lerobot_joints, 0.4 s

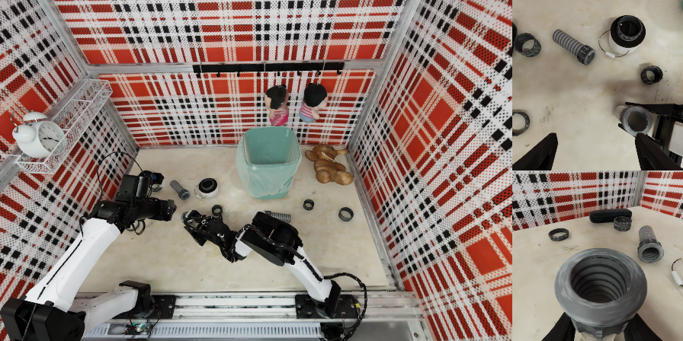R joints 61 130 59 57 0 0, 281 186 53, 48 85 -23, 87 -49 0, 44. L joints -10 63 56 -50 1 0, 283 252 182, 54 -10 -83, -18 -98 1, 72. Camera -129 -86 890, 63 1 -78, 0 -100 -2
{"right_j1.pos": 60.6, "right_j2.pos": 129.9, "right_j3.pos": 59.2, "right_j4.pos": 57.3, "right_j5.pos": 0.0, "right_j6.pos": -0.3, "right_grip.pos": 46, "left_j1.pos": -10.0, "left_j2.pos": 62.5, "left_j3.pos": 56.0, "left_j4.pos": -49.6, "left_j5.pos": 0.6, "left_j6.pos": -0.1, "left_grip.pos": 75}

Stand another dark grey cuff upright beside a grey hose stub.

{"right_j1.pos": 60.2, "right_j2.pos": 123.3, "right_j3.pos": 56.6, "right_j4.pos": 53.7, "right_j5.pos": -0.5, "right_j6.pos": -2.5, "right_grip.pos": 0, "left_j1.pos": -4.7, "left_j2.pos": 58.2, "left_j3.pos": 51.6, "left_j4.pos": -45.7, "left_j5.pos": 13.0, "left_j6.pos": -5.0, "left_grip.pos": 75}
